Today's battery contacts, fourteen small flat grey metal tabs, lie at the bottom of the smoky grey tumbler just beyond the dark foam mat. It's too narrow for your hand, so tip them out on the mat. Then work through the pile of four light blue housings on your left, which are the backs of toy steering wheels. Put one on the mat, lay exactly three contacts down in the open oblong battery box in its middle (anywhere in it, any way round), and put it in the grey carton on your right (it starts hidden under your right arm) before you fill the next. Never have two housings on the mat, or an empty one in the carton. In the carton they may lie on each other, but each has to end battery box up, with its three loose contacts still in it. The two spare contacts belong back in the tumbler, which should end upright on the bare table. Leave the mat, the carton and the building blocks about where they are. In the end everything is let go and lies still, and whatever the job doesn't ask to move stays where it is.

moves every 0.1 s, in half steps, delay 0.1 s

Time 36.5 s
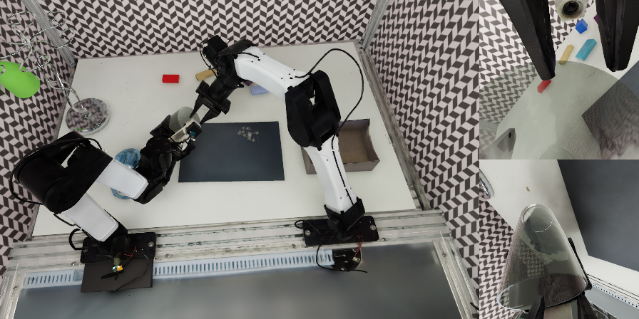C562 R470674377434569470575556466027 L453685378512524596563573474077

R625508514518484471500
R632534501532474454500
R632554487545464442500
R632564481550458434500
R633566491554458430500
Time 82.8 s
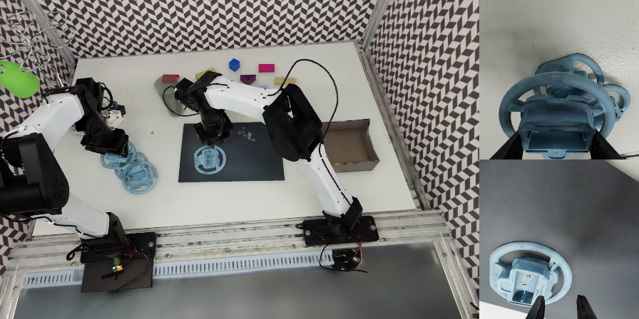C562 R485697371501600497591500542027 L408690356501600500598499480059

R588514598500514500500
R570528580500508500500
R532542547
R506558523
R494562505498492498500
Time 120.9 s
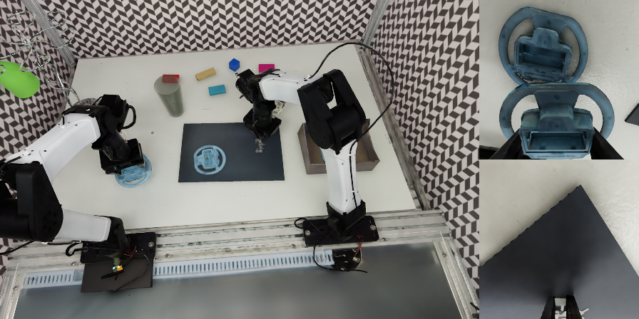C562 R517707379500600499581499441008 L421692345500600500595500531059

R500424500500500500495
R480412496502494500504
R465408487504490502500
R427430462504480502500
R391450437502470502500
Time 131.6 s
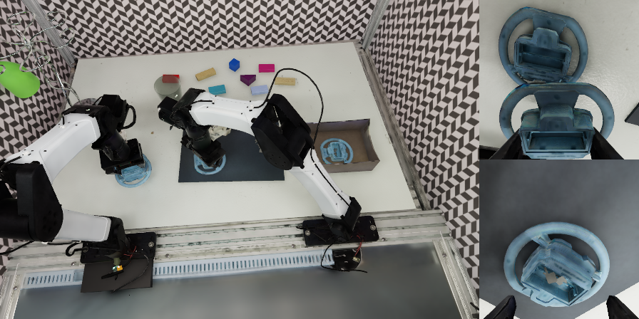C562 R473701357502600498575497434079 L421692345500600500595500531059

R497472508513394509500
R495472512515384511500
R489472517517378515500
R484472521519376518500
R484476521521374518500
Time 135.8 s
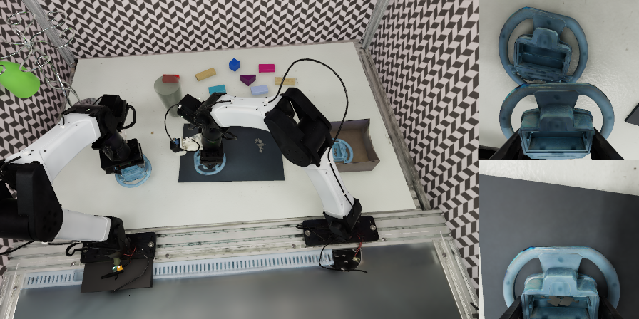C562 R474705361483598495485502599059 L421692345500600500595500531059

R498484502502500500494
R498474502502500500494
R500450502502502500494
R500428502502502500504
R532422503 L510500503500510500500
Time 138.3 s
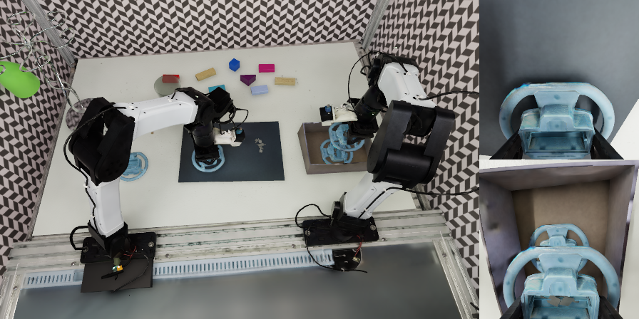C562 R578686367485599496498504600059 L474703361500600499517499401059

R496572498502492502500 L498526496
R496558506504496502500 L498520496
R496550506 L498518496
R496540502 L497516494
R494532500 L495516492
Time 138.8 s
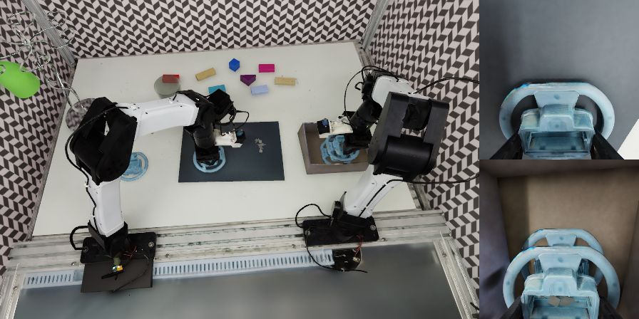C562 R578697366485599496495504600059 L475704361501600500515500401059

R492524497 L495514492
R492520495 L498508496
R491516491
R491512489
R491508487
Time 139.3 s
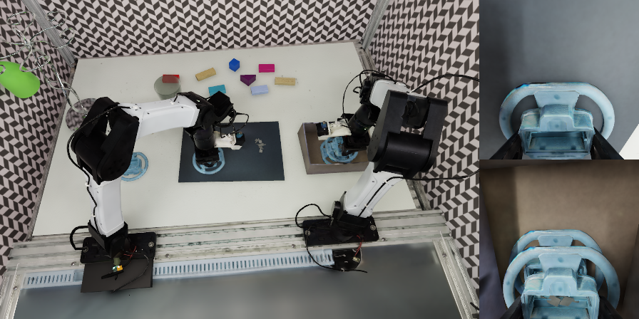C562 R578700368485599498495502600059 L474706360500600499515499401059

R491508487
R491508487
R491506489
R495502494
R496500498
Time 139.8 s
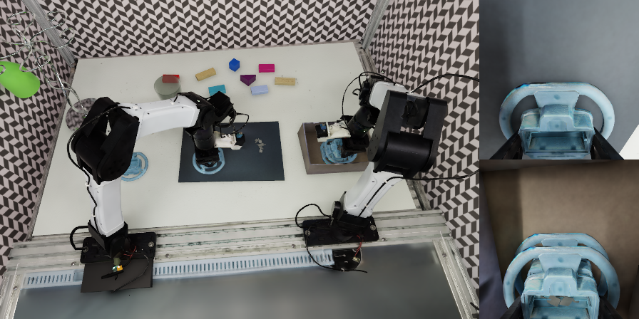C562 R578701366484599496495503600059 L474706360500600499515499401059

hold
hold
hold
hold
R500498498500500500523 L500502498498500500525
R500498498500500500523 L500500498498500500525
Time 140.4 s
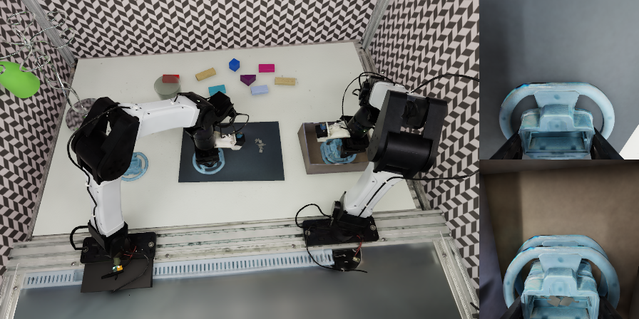C562 R577701366483599497495503600063 L474706360500600499514499401063

R500496500500500500515 L500496500500500500516
R500492500 L502488502
R500478502 L502480502
R500462504 L502470502
R495418508 L502446502
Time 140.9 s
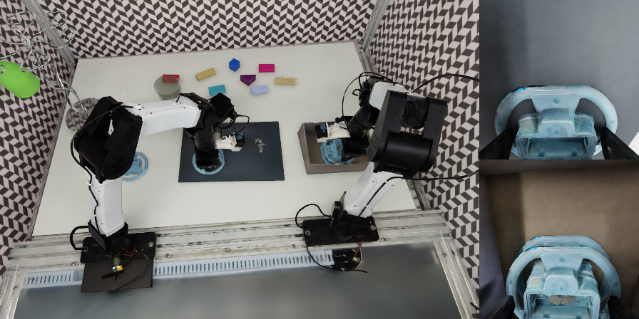C562 R577701366483598496495504600081 L474707360499600498514498401081

R493380509 L502422502
R450376500503516492500 L500410502502498496500
R405394482499532490500 L498406500504496496500
R368436467491554487500 L463416487504472496500
R366464471489576485500 L432428476504450498500
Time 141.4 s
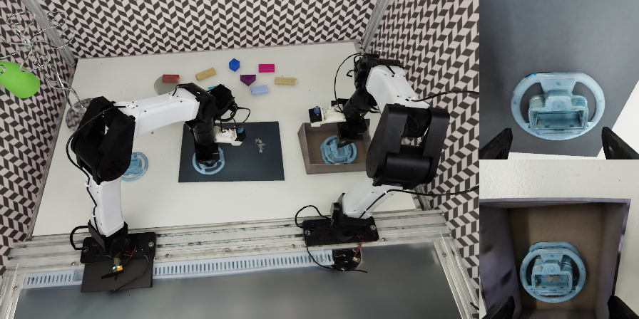C562 R567684368485599499498500600081 L474699360498600497515498401083

R385494488491602483500 L402438468502428498500
R400512502493622483500 L384448466502414500500
R412524515497634486500 L382456468502408500500
R414534525499640486500 L386460466502406500500
R409538531501640488500 L389460465502406500500
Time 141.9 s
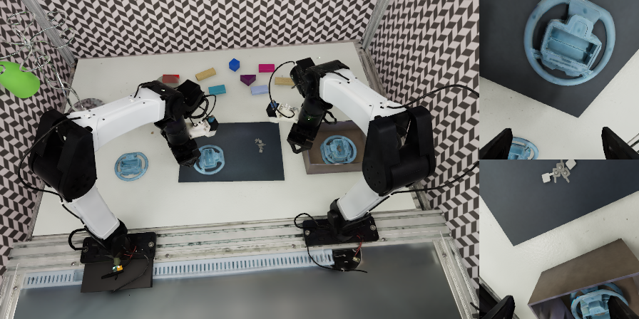C562 R540686362494600494554508584081 L454690354500600498559498419083

R405534536505638488500 L389462465504406500500
R404528542511632491500 L389464463502406500500
R406524544513626491500 L387468461502406500500
R422520542513610493500 L393470461502410500500
R435518539512596495500 L399474460500416502500
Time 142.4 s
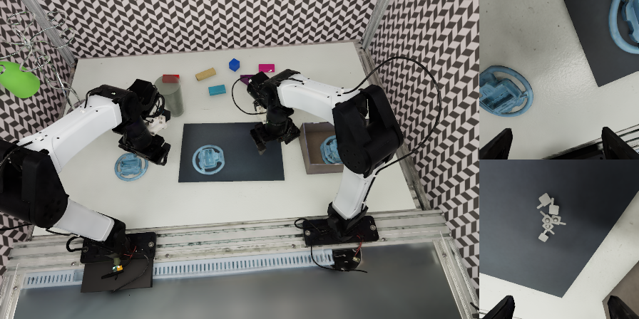C562 R523694362499600492594503535081 L434685349501600499591499460083

R457514535512570497500 L417476465500430502500
R473512532514548497500 L430480468500440502500
R483506531514528497500 L452484472500456502500
R488500529514518499500 L466486477500468500500
R492496527512510499500 L481490482502480500500
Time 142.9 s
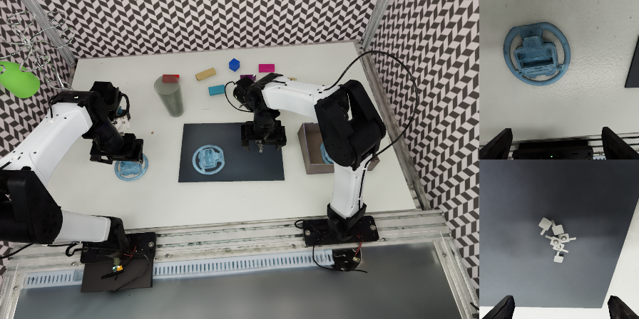C562 R517697363500600492600500501081 L420682345501600499600499498083

R494496528512506499500 L487492485502488502500
R494496526512504499500 L493492487502492502500
R494496526512504499500 L493492489502492502500
R494496524510502499500 L493492491502494502500
R495496518508502499500 L493492491502494502500
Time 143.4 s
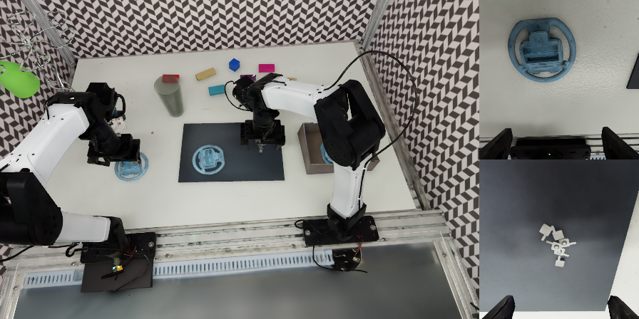C562 R517697365499600495600500498081 L419682344501600499600499503083

R497498510 L493492491
L495494494
L496498496
hold
hold
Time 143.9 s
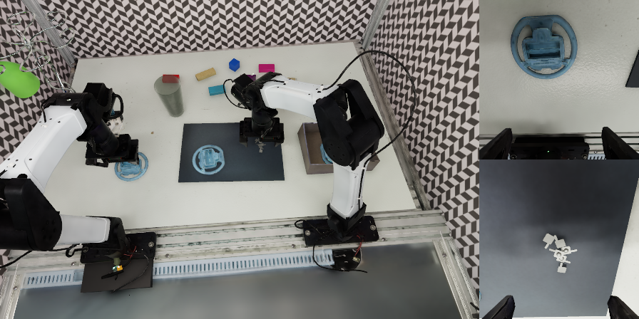C562 R516697367500600498600500497081 L419680343501600499600499505083

hold
hold
R500506498500504500460 L493512509502500500500
R500512498500508500460 L490524519502498500500
R502530498500518500465 L480550543504496500500
R504546494498526500486 L477570564508496501500
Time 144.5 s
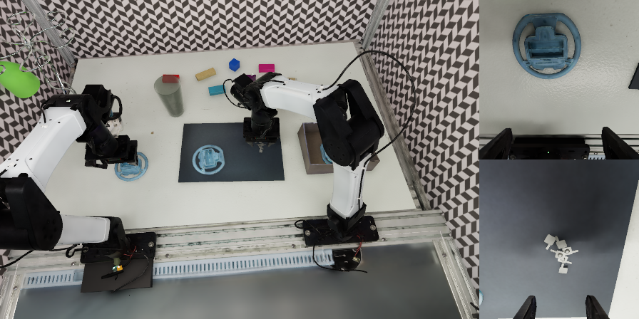C562 R516697367499600499600500495039 L417682343501600499600499507083

R509554491496528498493 L476576572508498501500
R507550493498524498500 L478568574512500501500
R504536496500516500500 L485546565514502501500
R502528498500510500500 L490534553514502501500
R502522498 L495520538510504503500
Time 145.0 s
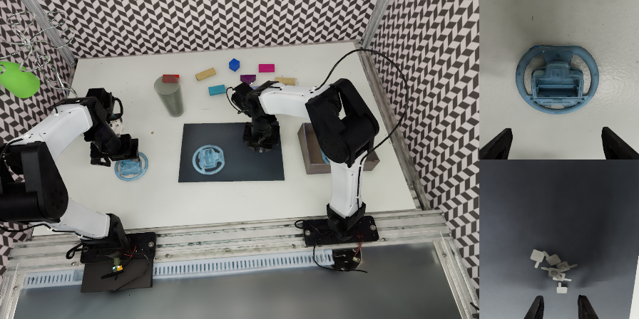C562 R516705366500600499598500482028 L413694352501600500599499512083

R504522496 L496512526506504502500
R507516493 L499510516
R509510491 L499508512
R509508491 L499508512
R509508491 L499508510
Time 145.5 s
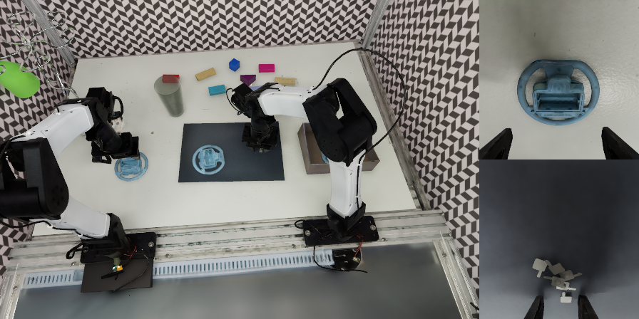C562 R515706367499600499598500481028 L413696354500600503599499512083

R509508491 L501506508
R509508491 L501502506
R509508491 L502500504
R509506491
R506504495
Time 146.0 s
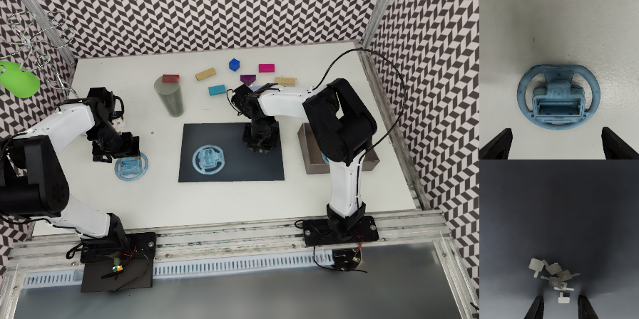C562 R516707366500600499598500481028 L412697355500600503599500511083

R502502498
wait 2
R502500498500500500494 L500504502
R502500498500500500494 L500508502
R502500498500500500488 L500522502
R504500496500500500488 L502534502
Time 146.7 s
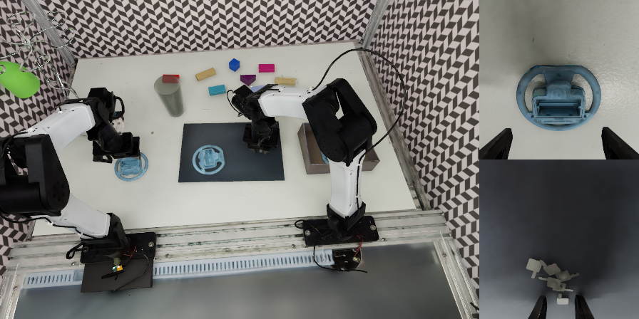C562 R516707366500600499598500481021 L412697355500600503599500511083

R506498497500500498489 L502540500498498498500
R506496495498500498492 L502540500
R508488495498500498494 L502532502
R508478495498500498495 L502528502
R508452495498500498495 L502522502
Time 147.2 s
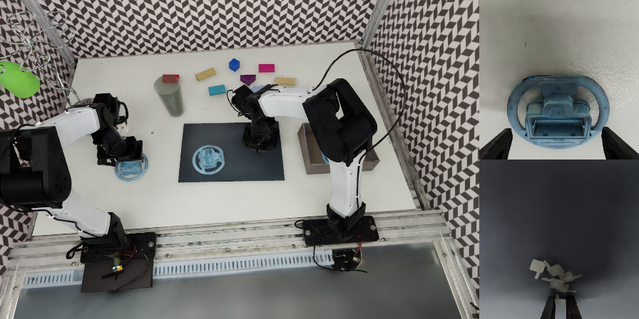C562 R516707366499600499598501481008 L412704356500600502599500511083

R504424496498500498495 L504516500
R464418501502500502504 L504510500
R423420506508500505500 L502506498
R380446494506500504500 L502506496
R357472480 L502506494
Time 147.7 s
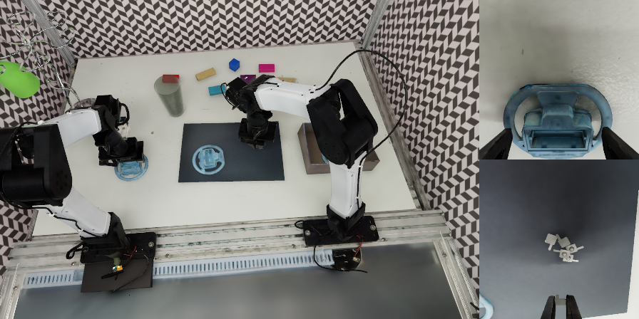C562 R511697365501600499598499482008 L412706357500600503599500511083

R348496475 L503506492
R350502475496506498500 L502504494
R373506481498508500500 L502502496
R393510485500508500500
R443518489498508500500
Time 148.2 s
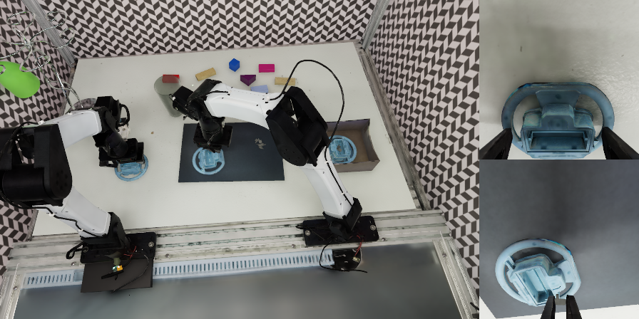C562 R480698361500600500599500484008 L412706356500600503599500511083

R474520496498508498500
R494512500498506500500
R496504504
R496504504
R496504504
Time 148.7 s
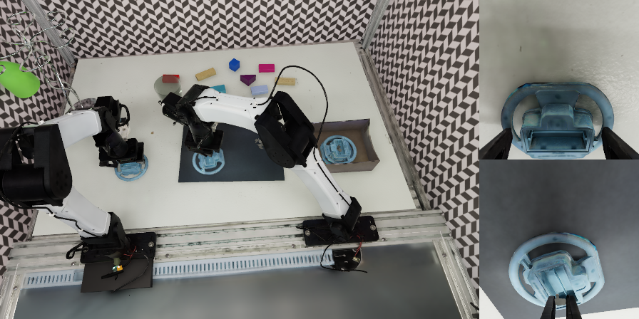C562 R476700360501600499598498481008 L413706356500600503599499511083

R494504503
R494502503
R494502503
R492502503
R492502503
R492500501
R492496503
R492494503
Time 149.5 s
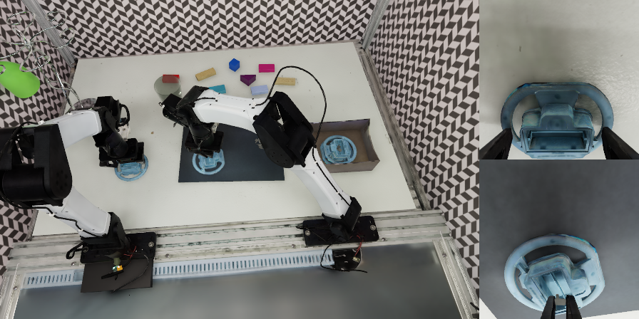C562 R476701360502600498598498481008 L413706356500600503599499511083

R494494501
R496496500
hold
hold
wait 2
R500498500500500500524 L500500498500500500494
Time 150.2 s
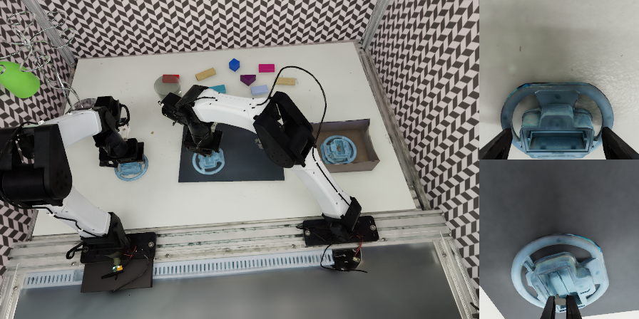C562 R475701360501600499598499481008 L413706356500600503599499511083

R502498500500500500524 L500500500500500500494
R502488500500500500516 L500500498500500500488
R502478498 L500500500500500500488
R521468508500480498500 L500500500500500500488
R545462516500460498500 L500498500500500500488
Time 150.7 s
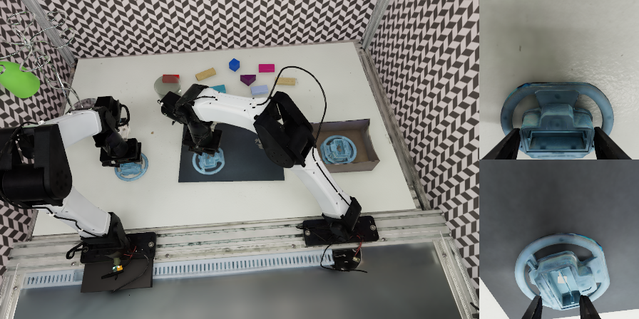C562 R474699361500600499598500482031 L413706356500600503599499511065

R584472529498428498500 L500498500500500500488
R611476539500402498500 L500498500500500500488
R623480546502384502500 L500488500500500500488
R612484551503372506500 L500480500500500500494
R602490551503368508500 L500456498500500500494
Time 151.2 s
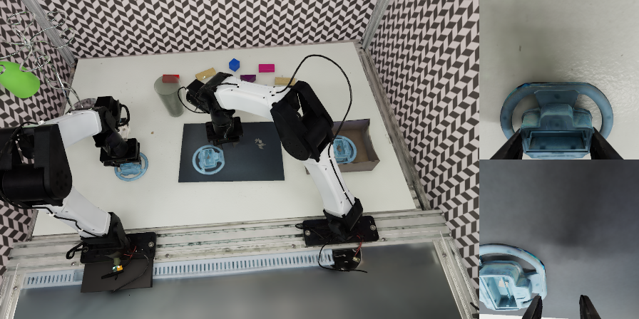C562 R493699368504600495597498523031 L413706356500600502599499511059

R594492548505368508500 L500434500500500500494
R577502540505384508500 L500428506504500500504
R562512531505400506500 L499432510506500500500
R531516519505430506500 L500448504502500500500
R509518507506454504500 L500456504498500500500
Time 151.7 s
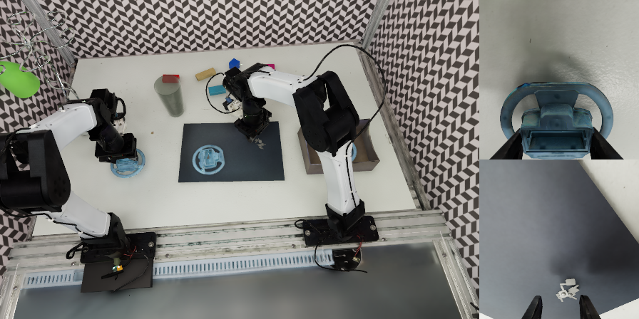C562 R511702377503600494565502576031 L413699355501600501599499511059

R498506502508472505500 L500464506
R496500502506484504500 L499472508
R498496498504490502500 L501482506
R500492498504492502500 L501484508
R500492496504494502500 L501484512
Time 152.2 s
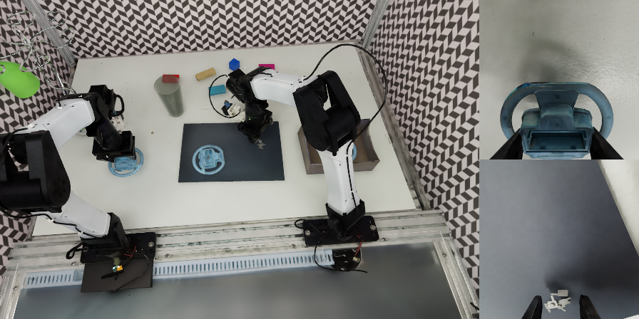C562 R512704378502600496554502584031 L413695354501600498599500511059

R500492496502494502500 L501486512
R500490496 L501490510
R498488498 L501492506
R500490498 L500494504
R500496498 L500496502
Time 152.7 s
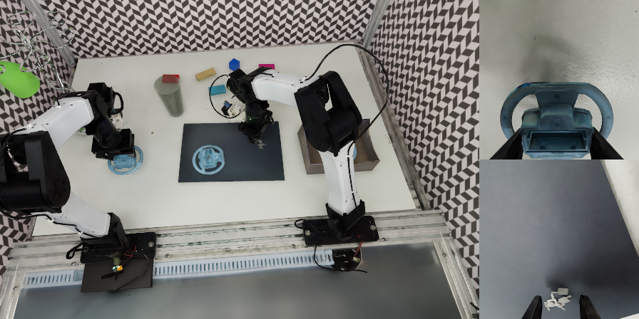C562 R512703378501600497552502585031 L412694356501600499599499512059

hold
R500504498
R500504498
R500504498
R500504498
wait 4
R504508498
R506512499
R506518499
R504522502
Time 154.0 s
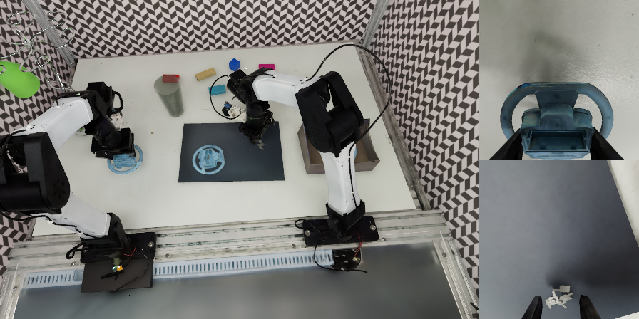C562 R513704377502600497552502586031 L412693356501600500599499512059

R502520504
R501520506
R501518508
R501518506
R501514506
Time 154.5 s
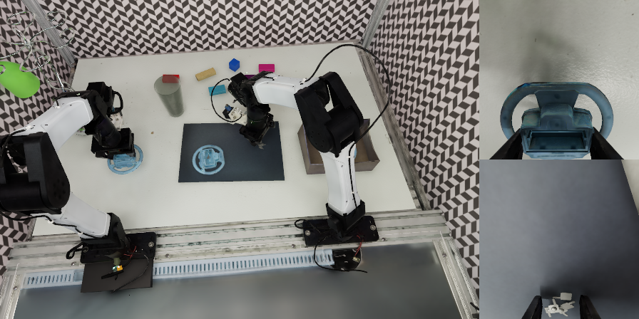C562 R513706377501600498552502586031 L412693356501600500599499512059

R502510504
R502508504
R502508504
R502508504
R502508504
R502508504
R502508504
R502506504
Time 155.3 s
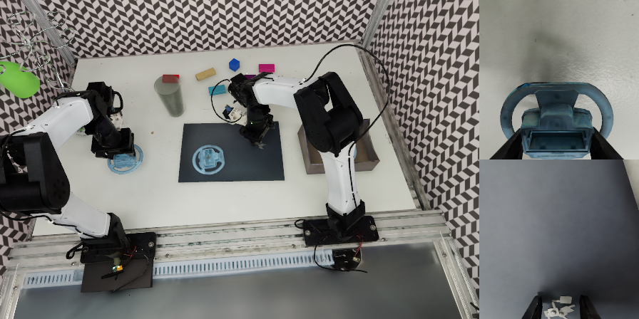C562 R513707377501600497552502586031 L412693356501600500599499512059

R500502504
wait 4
R498500502500500500494
R500500500500500500494
R500500500500500500488
R500500498500500500488
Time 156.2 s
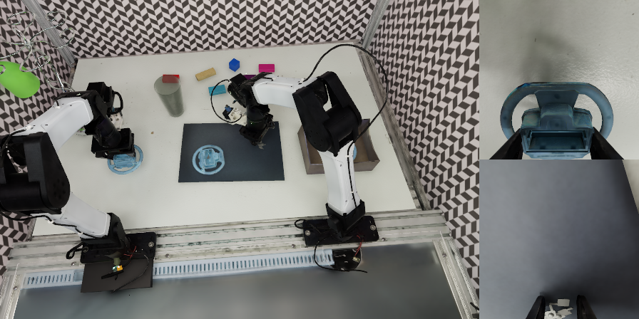C562 R513707377502600498551501586022 L412694356501600500599499512059

R498498496500500500488
R500496496500500500490
R500486498500502500491
R502478498500502500494
R502448498500502500494
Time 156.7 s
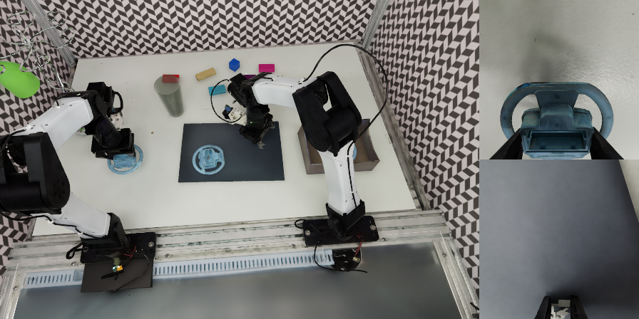C562 R513707378502600498551501586015 L412694356501600500599499512059

R502418498500502500504
R475412486500494500500
R450416470500488500500
R410438442500476500500
R378460422498468500500
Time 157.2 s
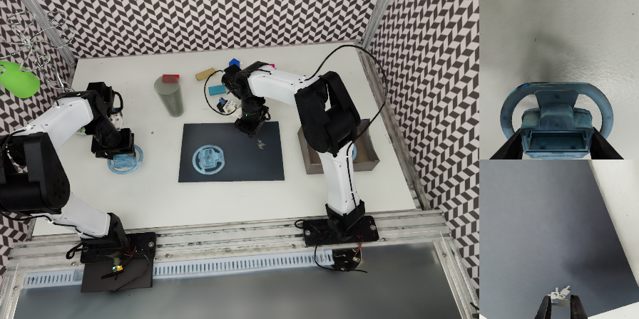C562 R507698378501600499548500588015 L412694356501600500599499512059

R365480413496466498500
R365498415494468496500
R395516431495476494500
R422526445497482494500
R467526467497492494500
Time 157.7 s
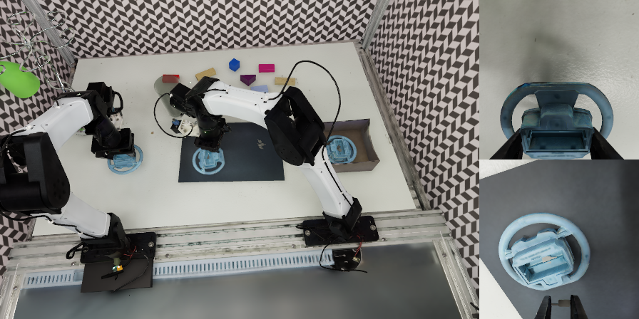C562 R477697364500600500523500597015 L412694356501600500599499512059

R491524483
R504508496
R506500500
R506498500
R506498500
R506498499
R506498499
R506498499
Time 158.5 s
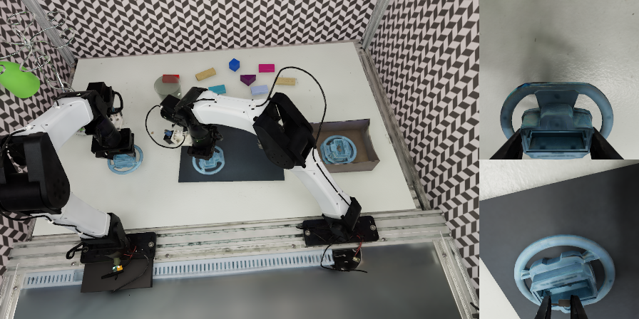C562 R474701360502600499519501598015 L412694356501600500599499512059

R506498499
R504498500
R504496500
R502494500
R502496500
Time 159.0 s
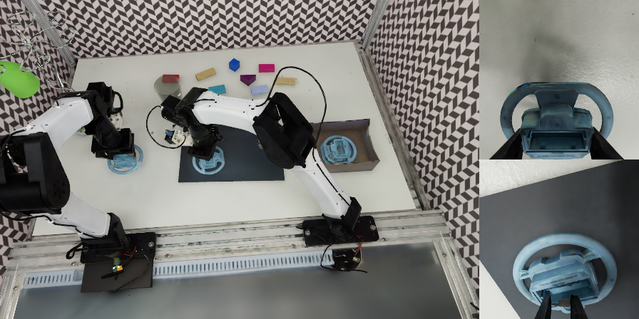C562 R475701360503600498521501598015 L412694356501600500599499512059

R500496500
R500494500
R500494500
R500494500
R500494500500500502514
R500494500500500502513
R500484500500500502509
R500472500
R519462510502518502500
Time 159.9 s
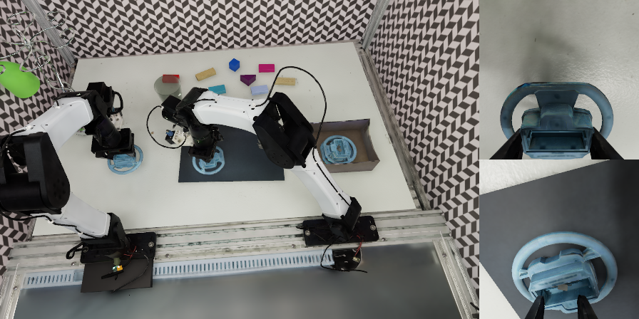C562 R475702360503600498521502598028 L412694356501600500599499512059

R539452519502536502500
R573458536504570504500
R604476547502594502500
R620496552502610502500
R612506557504618502500
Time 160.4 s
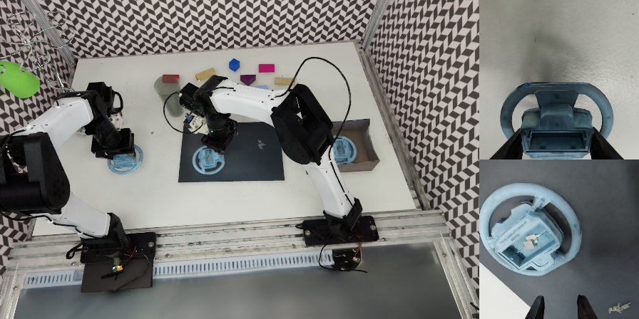C562 R490696365504600496553501585028 L412694356501600500599499512059

R600506556508616505500
R590504556509612507500
R570512548509594507500
R553520541507576507500
R522526528507548507500
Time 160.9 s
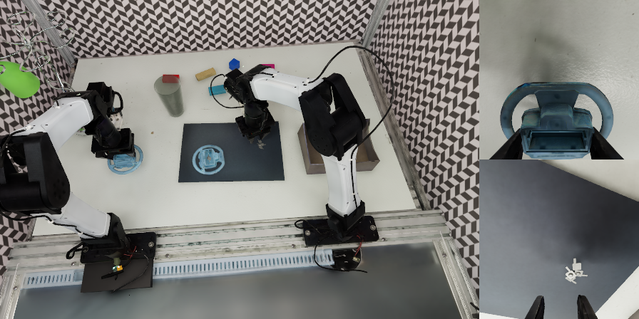C562 R514699373504600495595498531028 L412694356501600500599499512059

R501528516505526506500
R485516511507510507500
R485508511506504504500
R487504509504502504500
R487504507
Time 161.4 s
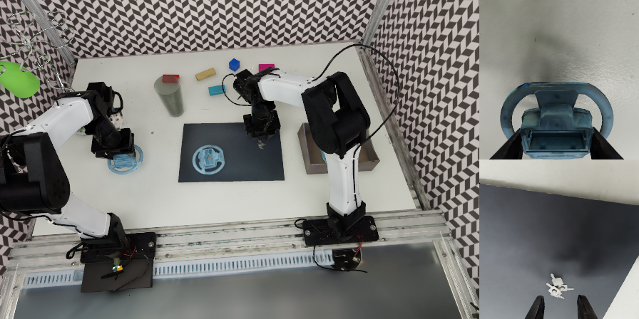C562 R517702375502600497599499515028 L412694356501600500599499512059

R488504505
R488504505
R490504503
R492504501
R494504501
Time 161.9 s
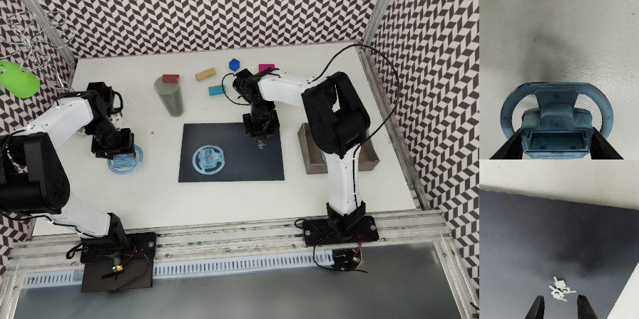C562 R516703376501600498599500515028 L412694356501600500599499512059

R496504500
hold
hold
hold
hold
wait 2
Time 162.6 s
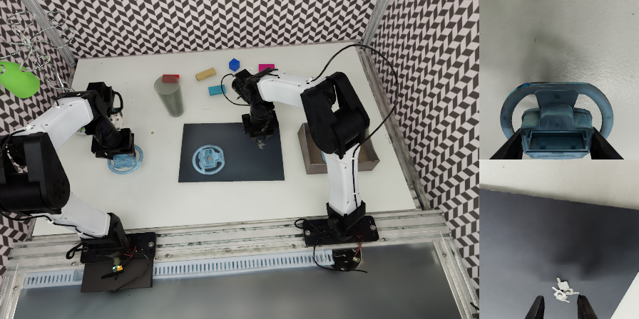C562 R516703376500600498599500515028 L412694356501600500599499512059

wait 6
R502504502500494500500
R502508502500486500500
R502516502500484500500
R502522502500484500500
R504524502500488500500
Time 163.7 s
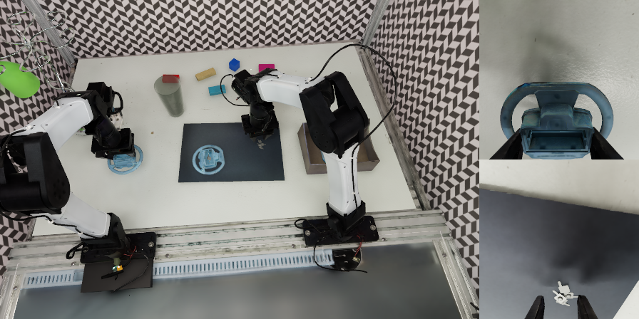C562 R515704376500600498598500519028 L412694356501600500599499512059

R506524499500492500500
R508522495500494498500
R509522493
R508514495
R508510495
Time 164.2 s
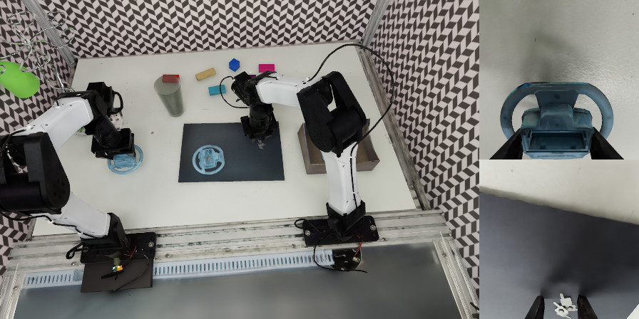C562 R515706377499600499598501522028 L412694356501600500599499512059

R509508493
R509508493
R509508493
R511508493
R511508493
R509508493
R506504497
R504500500
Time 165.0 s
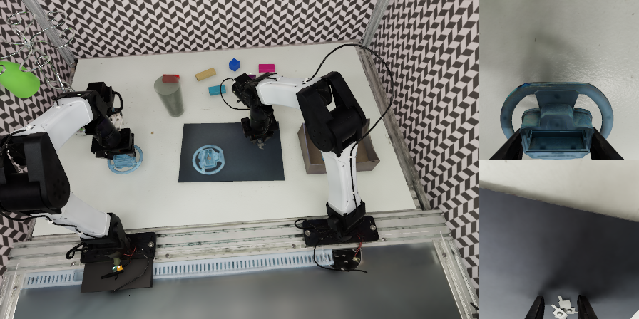C562 R515707376500600498597501523028 L412694356501600500599499512059

R504500500
R504500500
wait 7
R504500500500500500494
R504500500500500500494
R502500498500500500488
